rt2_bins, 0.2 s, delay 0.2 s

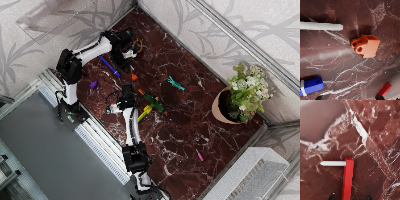R 217 103 54, -12 33 -94, 47 85 24, 30. L 364 251 81, -10 -37 -92, 3 -93 37, 53. Camera 179 -152 1166, 15 15 -98, 71 -70 0

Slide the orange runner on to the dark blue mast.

0 128 128 128 128 128 128 173 131 121 128 134 137 155 107
